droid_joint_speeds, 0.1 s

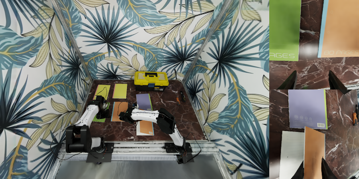R joints 67 124 96 -81 40 65, 234 -23 80, 49 -46 -74, 2 -84 54, 29. L joints 1 75 49 -59 9 -4, 221 282 77, 9 -15 -99, 6 -99 15, 59. Camera -137 46 906, 63 -1 -78, 0 -100 1

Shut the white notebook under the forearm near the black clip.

[0.05, 0.36, 0.14, 0.20, -0.02, 0.04, 0.58, -0.03, 0.02, 0.02, -0.02, -0.01, 0.01, 0.37]
